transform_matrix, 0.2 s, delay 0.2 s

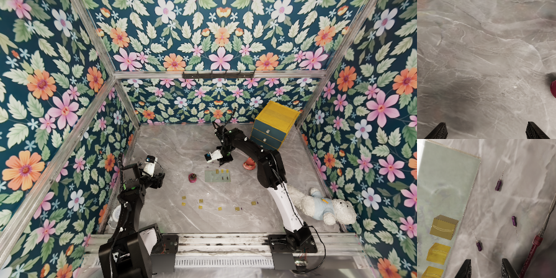R 408 -1 44, -5 25 -97, 95 32 3, 27. L 294 329 125, 73 -20 -65, -26 -97 1, 70. Camera -113 62 906, 63 0 -78, 0 -100 -1
right matrix: -0.321 0.946 -0.051 0.408 0.913 0.323 0.249 -0.001 0.252 0.033 -0.967 0.044; gripper: 0.027
left matrix: 0.631 -0.259 0.731 0.294 -0.161 -0.966 -0.204 0.329 0.759 0.011 -0.651 0.125; gripper: 0.070

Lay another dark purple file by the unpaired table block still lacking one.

right matrix: -0.323 0.944 -0.069 0.404 0.913 0.330 0.239 -0.002 0.249 0.014 -0.969 0.036; gripper: 0.026
left matrix: 0.631 -0.261 0.730 0.294 -0.162 -0.965 -0.205 0.329 0.758 0.011 -0.652 0.125
